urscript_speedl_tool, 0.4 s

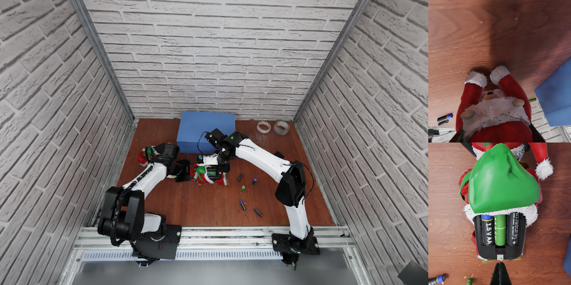R 46 749 414, -22 98 5, -4 -6 100, 0. L -79 796 409, 55 79 26, -8 -26 96, 49. Camera 886, 3 79 61, 100 -4 0

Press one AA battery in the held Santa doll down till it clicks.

speedl(in_tool([0.027, -0.017, 0.016, 0.00, 0.28, 0.01]), a=5) # right
rq_move(246) # right
speedl(in_tool([0.003, 0.002, 0.001, -0.01, 0.02, 0.01]), a=5) # left
rq_move(149) # left
